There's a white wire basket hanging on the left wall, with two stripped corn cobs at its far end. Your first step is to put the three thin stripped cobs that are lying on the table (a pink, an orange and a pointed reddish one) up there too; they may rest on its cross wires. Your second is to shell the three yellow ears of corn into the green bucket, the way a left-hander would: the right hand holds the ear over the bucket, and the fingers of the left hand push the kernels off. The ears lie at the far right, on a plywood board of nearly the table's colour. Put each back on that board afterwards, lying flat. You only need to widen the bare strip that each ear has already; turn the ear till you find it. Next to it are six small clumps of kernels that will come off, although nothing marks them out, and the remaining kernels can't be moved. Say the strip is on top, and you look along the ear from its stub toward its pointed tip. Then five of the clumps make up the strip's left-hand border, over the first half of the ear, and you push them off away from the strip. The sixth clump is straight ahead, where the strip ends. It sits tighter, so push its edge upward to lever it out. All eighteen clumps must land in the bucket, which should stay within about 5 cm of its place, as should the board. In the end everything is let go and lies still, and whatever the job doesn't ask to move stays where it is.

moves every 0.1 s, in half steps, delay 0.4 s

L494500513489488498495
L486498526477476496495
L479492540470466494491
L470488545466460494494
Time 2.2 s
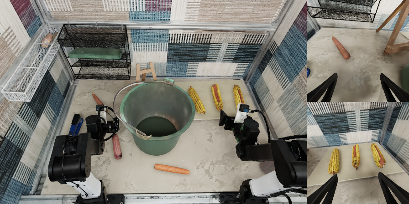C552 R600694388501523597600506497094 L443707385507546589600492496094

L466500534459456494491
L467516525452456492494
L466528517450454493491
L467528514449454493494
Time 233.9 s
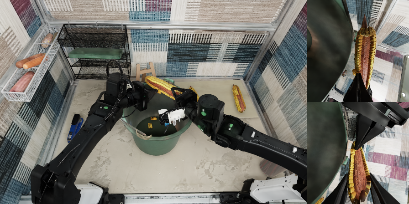C552 R520635368449517584481402508047 L504640376575530558507408538000

hold
L505504502500502500500
L510506505
L515508507
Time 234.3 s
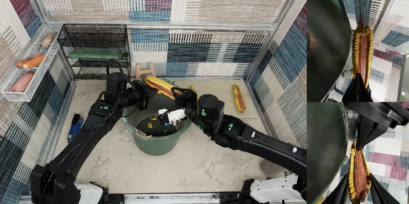C552 R520635368449517584481402508047 L505640376576529559506407537000

L516508509
L512506510
L510504511
L507502508502500499514
L505502507502500499506
R497498497 L504502505500500500506
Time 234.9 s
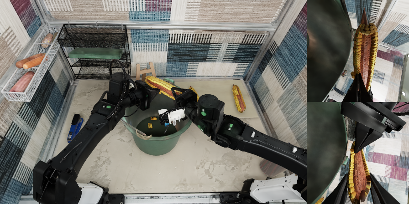C552 R520635368449517584481402508047 L507641377576529558507408538000

R494498496 L503504503
R494500496 L503506501498500501512
R494500496 L501506502500500500510
R494502496 L500506500500500500512
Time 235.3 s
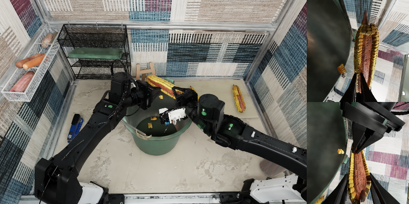C552 R521635369451517585481402508047 L508641378576529558507408537009

R492504495499494498490 L499506498500500500508
R492506495499494498490 L497508499500500500510
R493508492497494497490 L497508497500500500507
R493508492497494497490 L496506495502500499506
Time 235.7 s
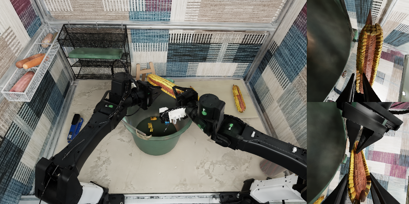C552 R522635369451515586482402508047 L508642378576529557507408538019

R493510492497494497490 L494504496
R493508492497494497490 L487500488
R491508493497494497490 L478492480
R493506494499494498490 L473482474
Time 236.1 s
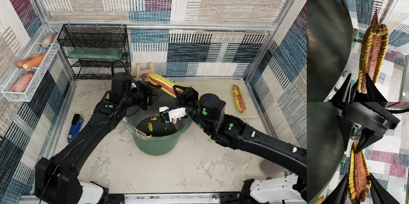C552 R522634370451514586483402507047 L508642377576530557507408539030

R496504495 L466472472
L467464474506502500500
R508502504 L469464475
R515496512502510499490 L482474479
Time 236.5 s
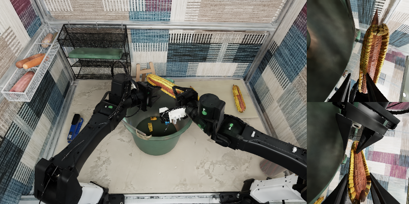C552 R521635369450516585482402508047 L507643376576531557508409540032

R518498515502512499490 L486474486506502500500
R518496515502512499490 L489474487508502499500
R518496513502512499490 L491476486508502499500
R516496513503510501490 L491476486508502499500
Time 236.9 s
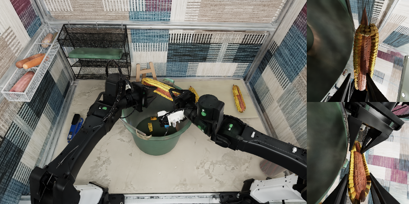C552 R518636367444517581481402508047 L503641374576531557507409541032

R512494510503508501490 L491480488506502500500
R507492508501506504490 L494486489
R504488505 L498496494
R501488504 L500506496
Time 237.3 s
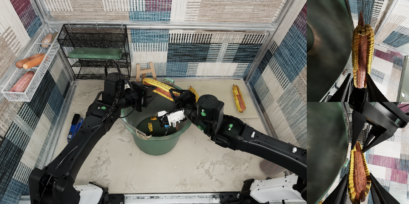C552 R519636367446518582480402508047 L503640374576531557507409540032

R501488502 L499510498
R498490501 L500508500
R498490501 L500508500
R498490501 L500506500
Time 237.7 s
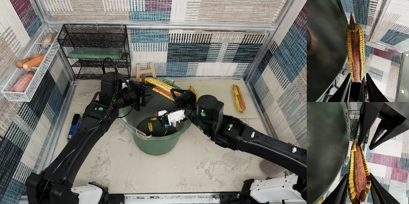C552 R520637368448518584479403509047 L502636373576528558507407536032

R498490501 L500504500
R498490501
R498490501
R498492501
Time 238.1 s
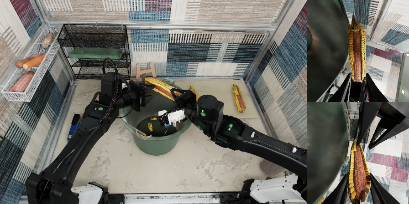C552 R520637368448518584480402509047 L502637372576529558507407537032

R500494500
R500494500
R500494500
R500494500
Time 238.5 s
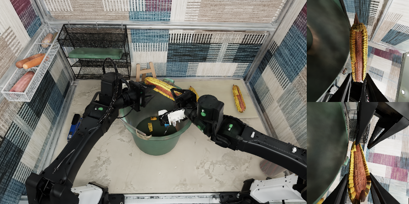C552 R520636368448517584481402509047 L502637372576529557507408537032

R500496500
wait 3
R513500512498504505490 L495500498
R527498522493508511490 L488498492
R561496550486518525490 L475494484508502505500
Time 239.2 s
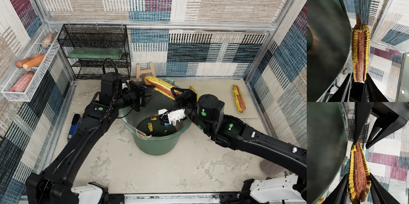C552 R520635368448517584482402508047 L502637372576529557507408537032

R587494568480524537490 L465490475517506511500
R608498577475530548490 L462490473536512527500
R614502577471532555490 L465498475551520539500
R611518570470530562490 L468510482559524551511
R607534565469528565490 L467516487565524555511
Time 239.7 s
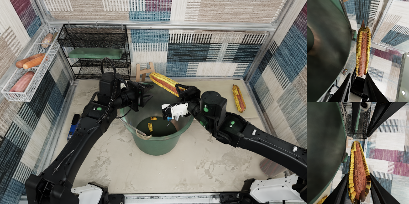C552 R526635374454517587489401513047 L499637372576529559508407536032

R599564559471528566490 L467516487568524558516
R591592556471528566490 L467514485571526559510
R576628551473526565490 L467508487572526561511
R568650552474524563490 L467508487572526561507
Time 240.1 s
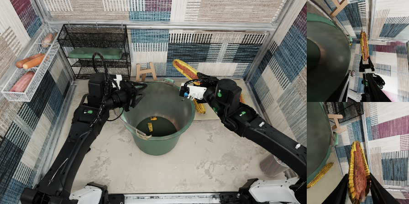C552 R548635390471517594520405523047 L493634370574527561526404512040

R563658549476524562490 L469510486572526561500
R562650547482524562490 L471510485572524561500
R563638543488524564490 L475510486565524555500
R564632540494526564490 L478508487559522551500
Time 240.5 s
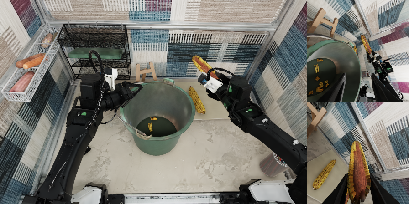C552 R567645399485519597554419524047 L486634370573527563550417477057

R564628536496526563490 L482508487550518543500
R563630532496526563490 L487510488541516536500
R554622525498522558490 L493508488531514527500
R546614519499520554490 L497508491521510518500
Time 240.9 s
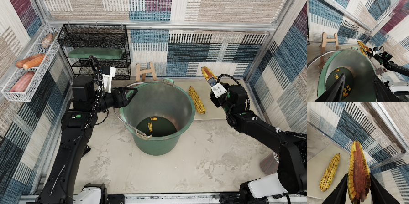C552 R580668407496528596578441520047 L480634369571525566566446448059

R529600510500516547490 L501510491512508510500
R519588506501514542490 L504510492507506506500
R508574497501508532490 L502506495503504503500
R501568491499504522490 L502506495
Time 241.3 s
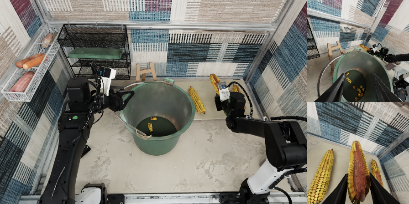C552 R593688414504531595594466507047 L477634368571524566570469436059

R497564486499500513490 L502506495
R494562485496498508490 L500506496
R494560483495498504490 L501504497
R496556482494496502490
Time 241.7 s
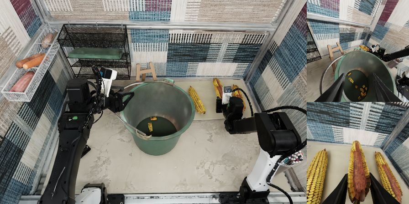C552 R597699417507531595599484498047 L477634368571524566570474434059

R496550482494496500490
R495546481492496501490
R495542481491496499490
R494540479491496499490
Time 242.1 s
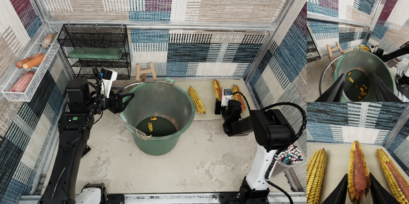C552 R597704417507529595599488496047 L478635368572524565569474433059

R494542479489496500490
R494544479489496500490
R494546479487496499490
R496542482489498500490
